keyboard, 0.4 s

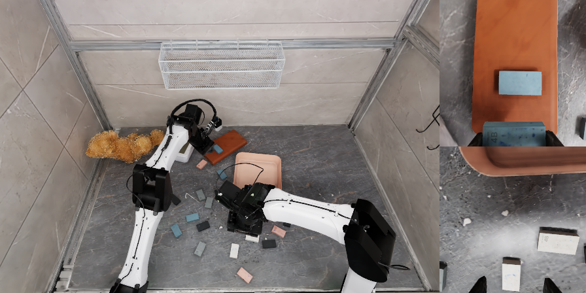R 64 801 339, -8 99 15, 98 11 -17, 44. L -55 806 688, 37 87 33, 64 2 -77, 43. Camera 885, 0 76 65, 100 1 0

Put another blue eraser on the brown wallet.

R> a15 f12 s16 k3 e1 l1 L> f13 x13
